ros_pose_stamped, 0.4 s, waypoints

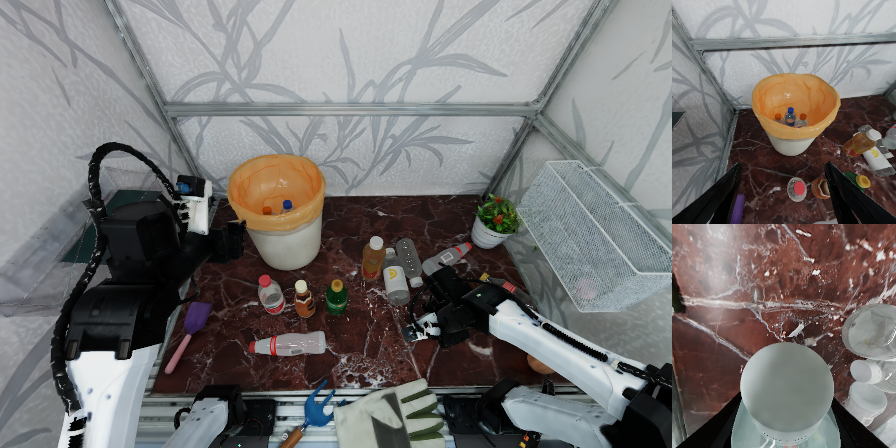R 195 -207 72, 19 4 -98, 94 29 19, 60. L 286 282 394, 90 -9 -43, -11 -99 0, 80. Camera -49 59 795, 64 0 -77, -1 -100 0
right_pose: {position: {x: 0.1950, y: -0.2070, z: 0.0724}, orientation: {x: 0.589, y: 0.802, z: 0.073, w: 0.062}}
right_gripper: {position: 0.0599}
left_pose: {position: {x: 0.2863, y: 0.2821, z: 0.3939}, orientation: {x: 0.844, y: -0.045, z: 0.534, w: 0.027}}
left_gripper: {position: 0.0803}

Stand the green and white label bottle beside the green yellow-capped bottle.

right_pose: {position: {x: 0.2083, y: -0.1460, z: 0.0988}, orientation: {x: 0.709, y: 0.677, z: 0.193, w: -0.036}}
right_gripper: {position: 0.0190}
left_pose: {position: {x: 0.2862, y: 0.2820, z: 0.3940}, orientation: {x: 0.844, y: -0.045, z: 0.534, w: 0.027}}
